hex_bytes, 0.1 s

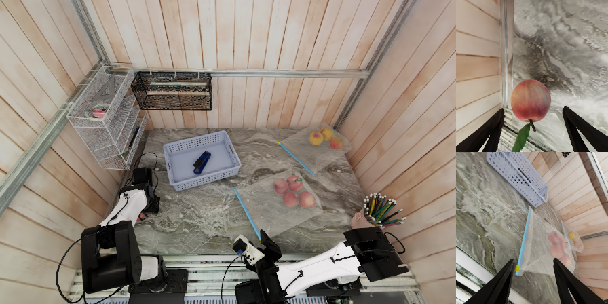R 107 745 222, -12 42 90, 63 -67 39, 59. L -354 806 365, -43 88 19, 90 42 11, 88. Camera 882, 1 77 63, 100 -1 0

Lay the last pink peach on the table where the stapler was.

8008008008008008005A47DD7F172E8058078000B5
